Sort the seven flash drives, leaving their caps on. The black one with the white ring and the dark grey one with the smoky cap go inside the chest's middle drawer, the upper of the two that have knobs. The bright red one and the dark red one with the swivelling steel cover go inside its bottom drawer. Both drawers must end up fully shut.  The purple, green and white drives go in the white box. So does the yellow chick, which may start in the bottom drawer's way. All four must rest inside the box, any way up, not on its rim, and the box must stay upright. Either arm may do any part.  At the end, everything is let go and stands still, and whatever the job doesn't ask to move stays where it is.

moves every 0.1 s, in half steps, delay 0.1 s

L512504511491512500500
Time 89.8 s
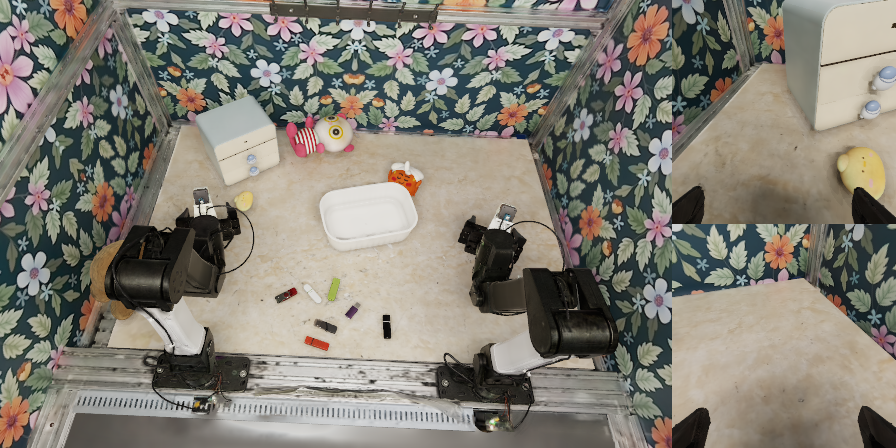C557 R602711389536531588593499462092 L424713401474526593597509525092

L522508523481524497500
L535506533475534496493
L538498540475540496493
L544506536470544498492
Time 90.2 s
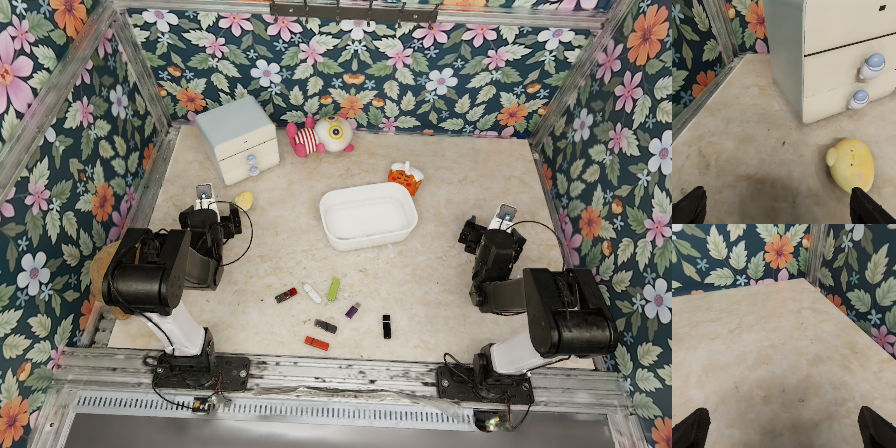C557 R602711389536531588593499462092 L427714405485535593599508513086

L547518531465544498495
L549520527463546497494
L547518526463544497500
L534518513471534499500
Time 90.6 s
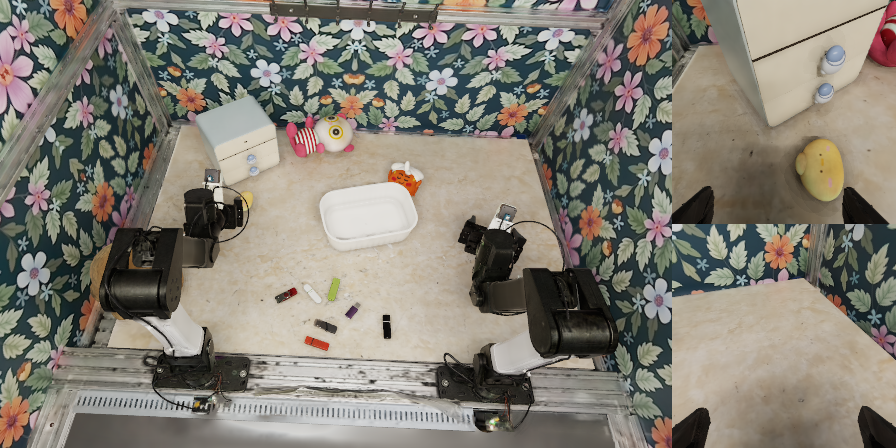C557 R602711389536531588593499462092 L433714412504548588599507491079

L531524509471530499500
L528532503471528499500
L526524511474528498500
L518512509483522498500
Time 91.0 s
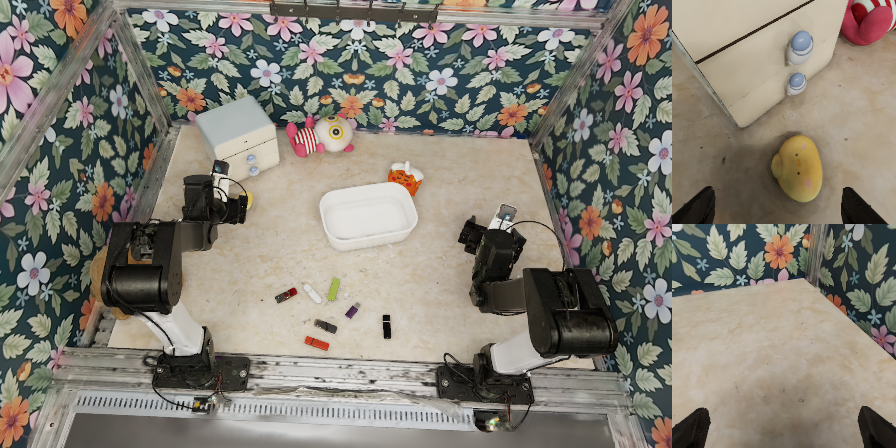C557 R602711389536531588593499462092 L438717414516559579597504478079

L515512506485518499494
L513514505485516499494
L513514509485518499500
L512510511487518500500
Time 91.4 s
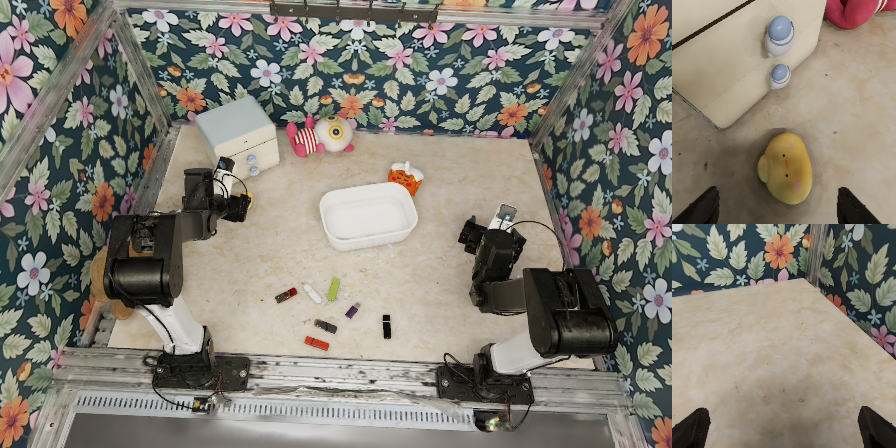C557 R602711389536531588593499462092 L440719415522564573595502470074

L511510510487518498500
L509508505492514498500
L505504503494508499500
L504500502496506498500
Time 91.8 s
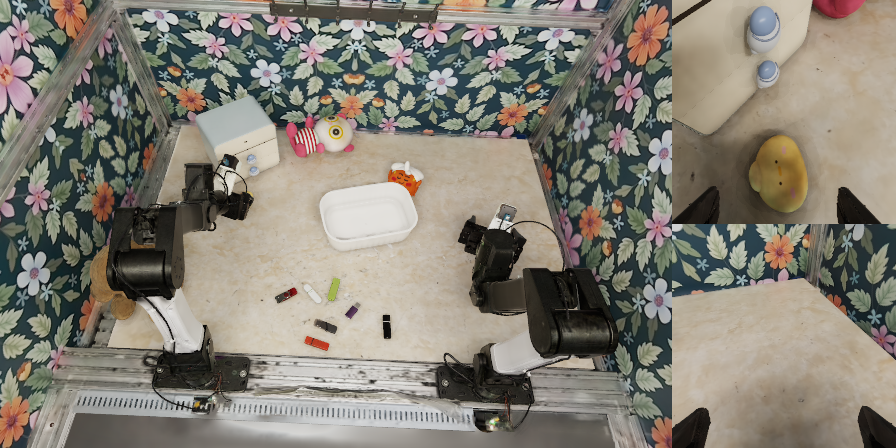C557 R602711389536531588593499462092 L441721415526568569594500465074

L503496504
L501494507
L501494507
L501494507
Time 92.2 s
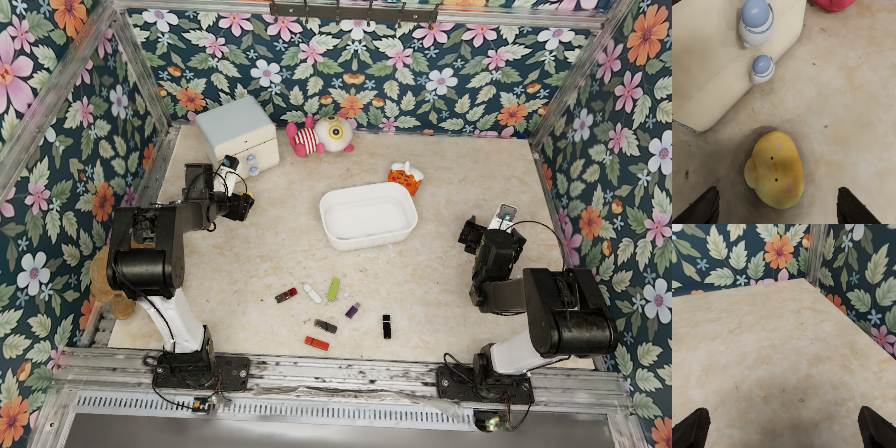C557 R602711389536531588593499462092 L441721415527568568593499463074

L500496504
hold
hold
hold
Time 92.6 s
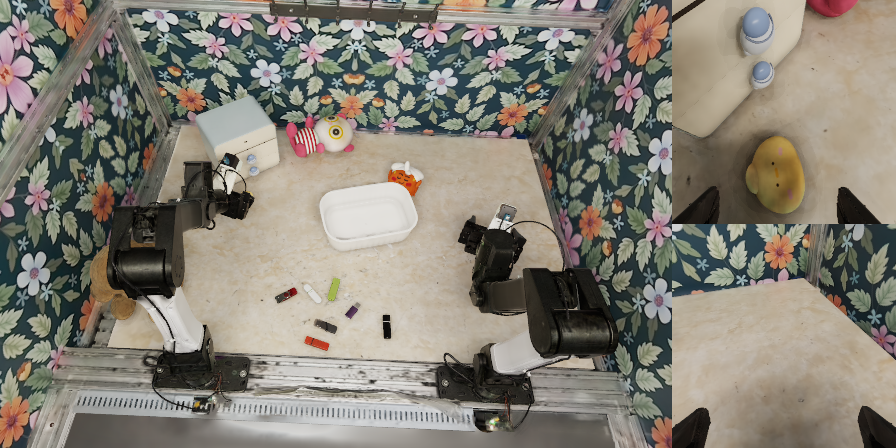C557 R602711389536531588593499462092 L441721416528568568593499463074

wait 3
L501504507491488504500
L502510514480474508500
L502516519472464510500
L503526515465458511500
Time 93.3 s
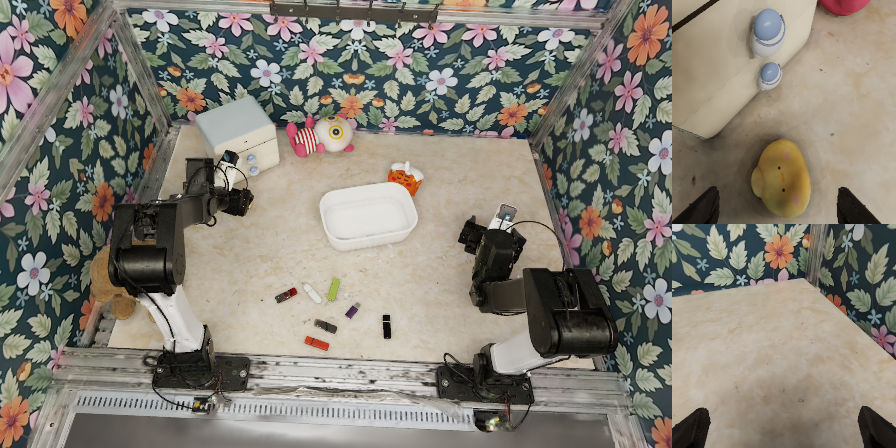C557 R602711389536531588593499462092 L442720419522572566595499469074

L495544504466460509500
L488556494471464508500
L485556486477472506500
L488548485484480505500
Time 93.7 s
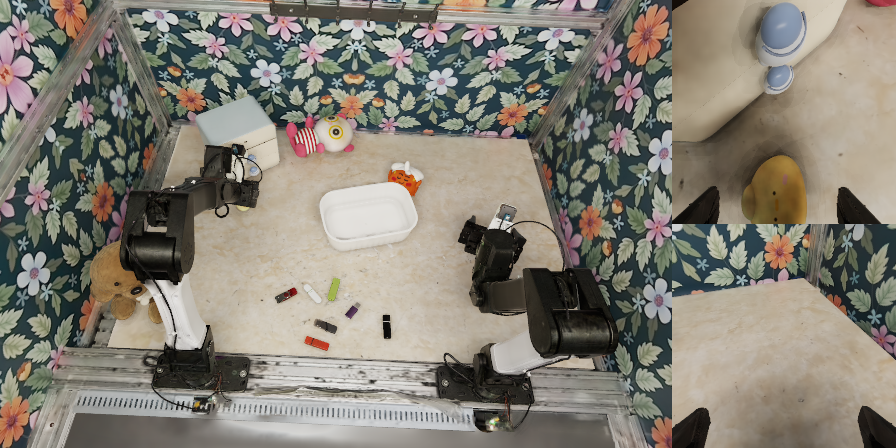C557 R602711389536531588593499462092 L442726421511581558598498482074

L495532493494488504500
L498522499498492504500
L501520498501494503500
L501522498
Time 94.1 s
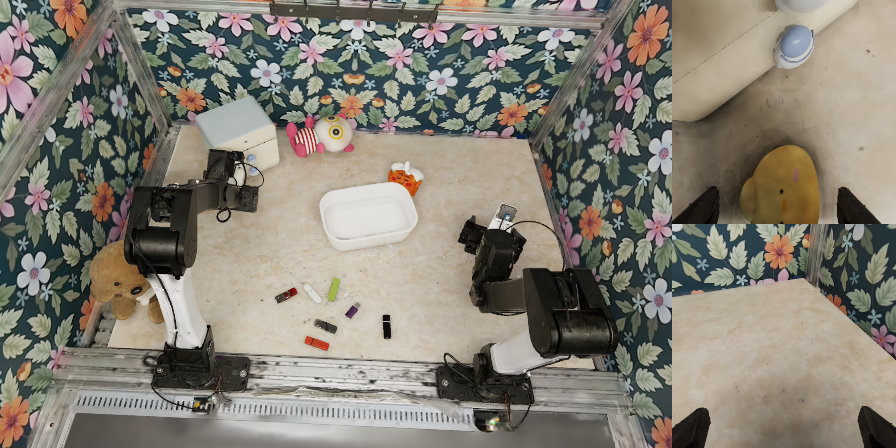C557 R602711389536531588593499462092 L441730420509583555599498486074

L501524498
L500524496
L502522492
L500518491
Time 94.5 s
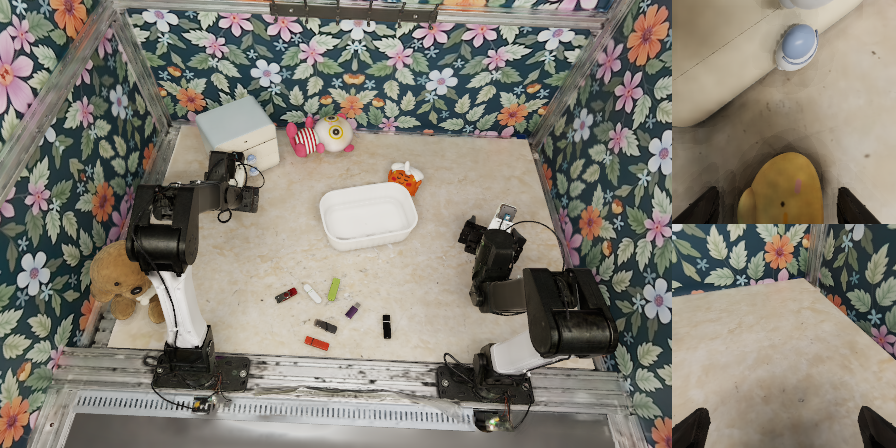C557 R602711389536531588593499462092 L441732421509583556599498486074

L500514491
L500514491
L501514489
L500512491
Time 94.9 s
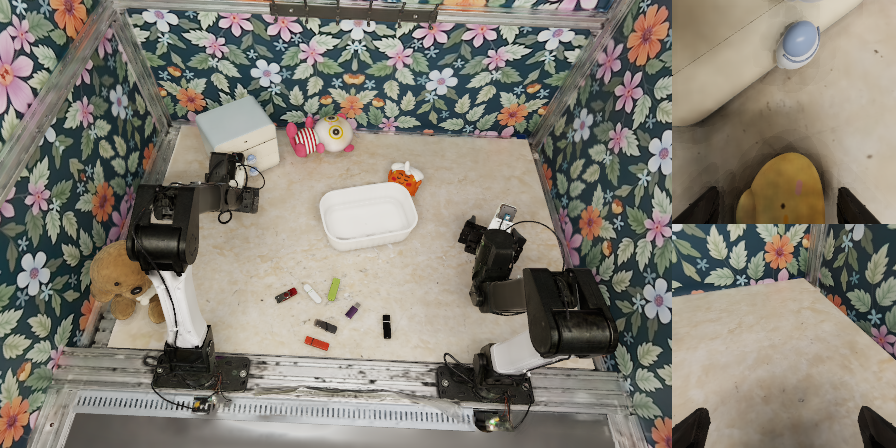C557 R602711389536531588593499462092 L441733420508583556599499487074

L500506496
hold
hold
hold
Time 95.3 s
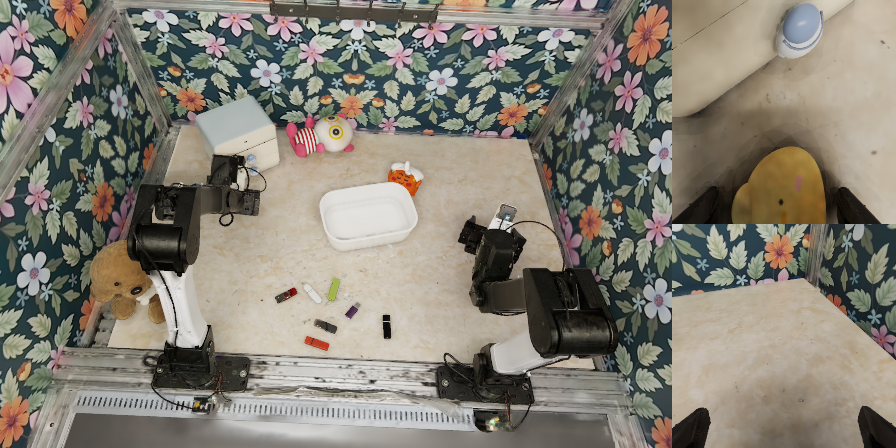C557 R602711389536531588593499462092 L441733420507583556599500488074

hold
hold
L501500498498500499460
L501500498498500499460
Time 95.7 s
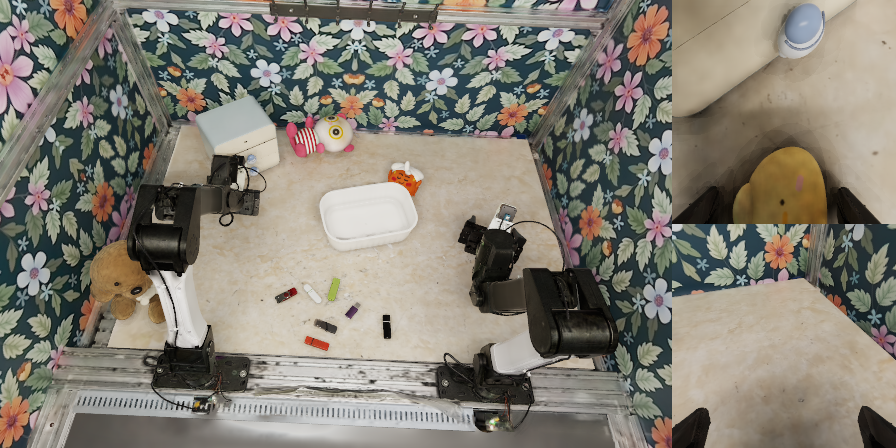C557 R602711389536531588593499462092 L441734420507583556599500488055

L501500498498500499473
L503500499500500500488
L503500499500500500488
L501500498500500500489
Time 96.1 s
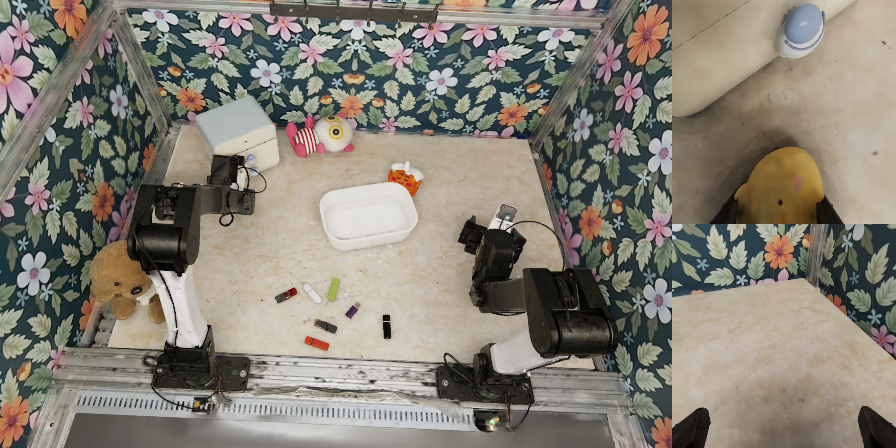C557 R602711389536531588593499462092 L442734420507583556599500488040

L507476499500506500490
L513452497500510500490
L533434497500516500490
L555416499502522501490
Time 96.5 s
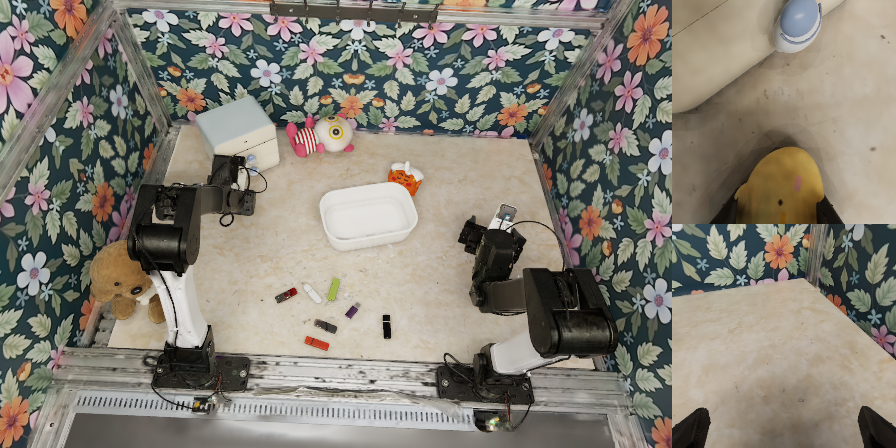C557 R602711389536531588593499462092 L442733419507585553599500487040

L573408502505526498490
L580412501507526499490
L581422496505524498490
L578428493504522497490
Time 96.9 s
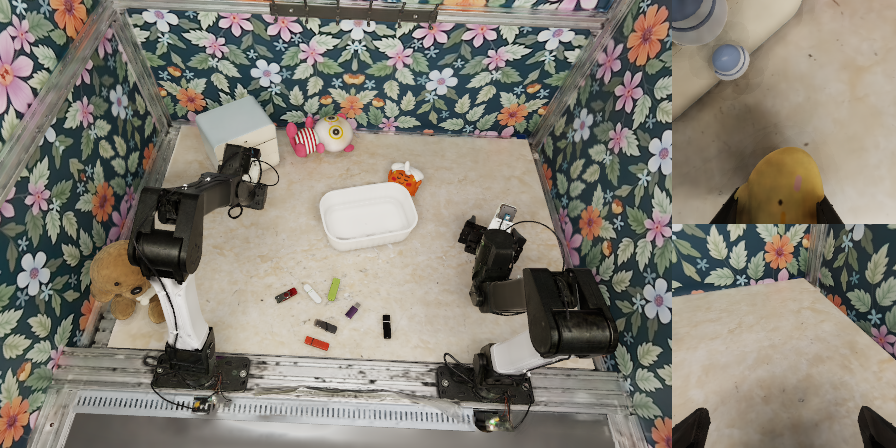C557 R602711389536531588593499462092 L454724418513584552597500475040

L580428494504522497490
L579424495505522498490
L581424495506522496490
L581426495508522497490
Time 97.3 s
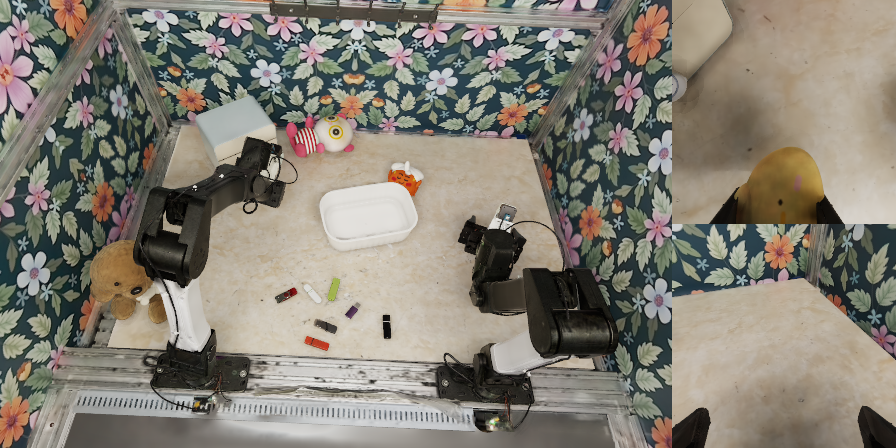C557 R602711389536531588593499462092 L467719417519585550594500465040

L581430495506522496490
L581434495506522496490
L583440496506522496490
L585452492504522497490
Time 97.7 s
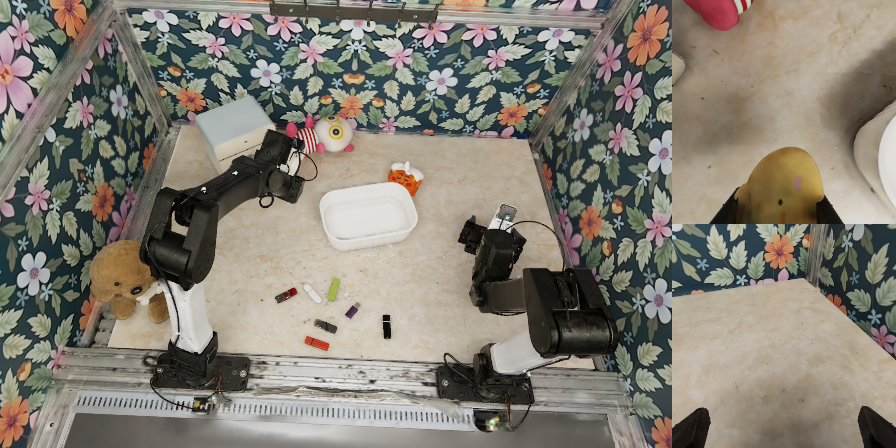C557 R602711389536531588593499462092 L481711416525583549589500455040

L586464490501524498490
L585476492500524500490
L583484491497524501490
L586486490497524501490
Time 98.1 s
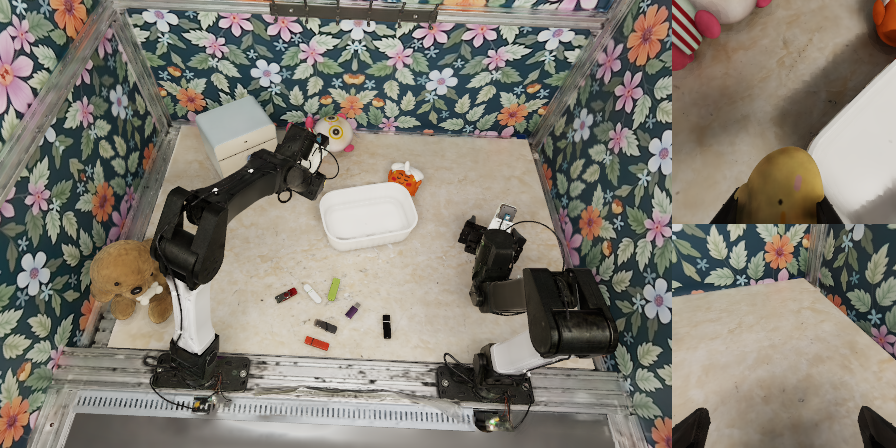C557 R602711389536531588593499462092 L495708415530583547584500445040

L586488490500524500490
L589490489501524498490
L587494488501524498490
L588496491501524498490
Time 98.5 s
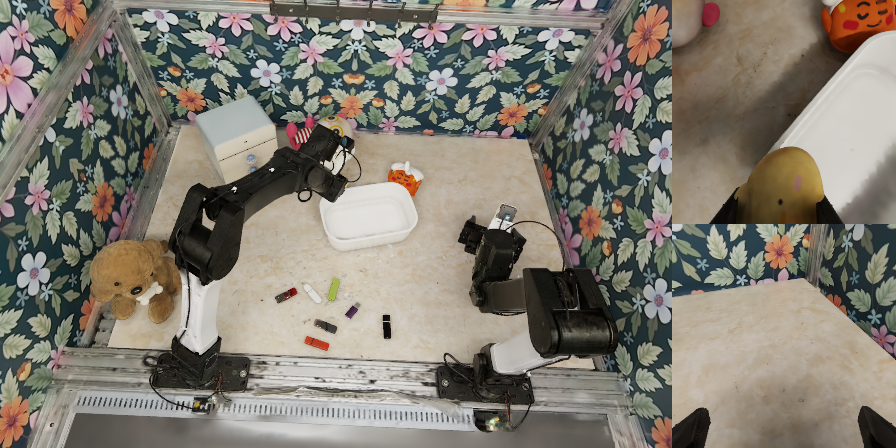C557 R602711389536531588593499462092 L509708413535583543577500436040

L588500491501522498490
L588502491501522498490
L585508492499524497490
L582512493499524497490
